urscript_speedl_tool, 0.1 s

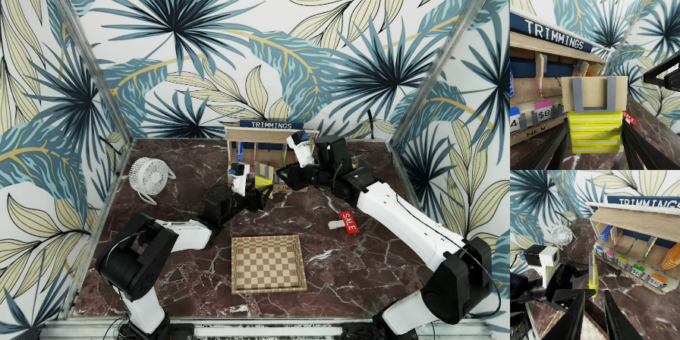R 94 628 494, -64 56 53, 76 32 57, 24. L 36 709 505, 70 12 70, 68 -40 -61, 65. Camera 879, 2 78 62, 100 -2 0

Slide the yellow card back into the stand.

speedl(in_tool([0.000, 0.000, 0.000, 0.00, 0.00, 0.00]), a=5) # right
rq_move(187) # right
speedl(in_tool([0.003, 0.000, 0.004, 0.00, 0.00, 0.00]), a=5) # left
rq_move(97) # left
